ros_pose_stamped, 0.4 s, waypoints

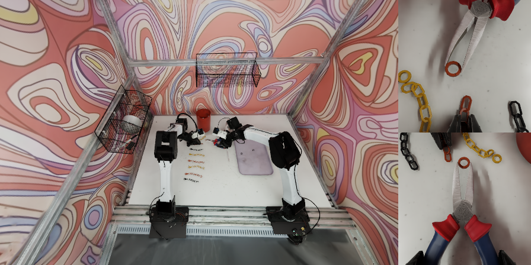R 431 6 45, 22 56 -80, 95 -30 5, 66. L 452 150 14, 5 -70 -71, -100 -9 1, 9. Camera -154 115 880, 63 3 -78, 0 -100 -4
right_pose: {position: {x: 0.4310, y: 0.0058, z: 0.0454}, orientation: {x: -0.761, y: -0.566, z: -0.268, w: 0.169}}
right_gripper: {position: 0.0660}
left_pose: {position: {x: 0.4523, y: 0.1498, z: 0.0141}, orientation: {x: 0.685, y: -0.621, z: 0.277, w: 0.261}}
left_gripper: {position: 0.0087}

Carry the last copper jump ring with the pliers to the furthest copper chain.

right_pose: {position: {x: 0.4182, y: 0.0129, z: 0.0290}, orientation: {x: -0.757, y: -0.575, z: -0.246, w: 0.190}}
right_gripper: {position: 0.0604}
left_pose: {position: {x: 0.4531, y: 0.1492, z: 0.0135}, orientation: {x: 0.681, y: -0.626, z: 0.276, w: 0.261}}
left_gripper: {position: 0.0053}
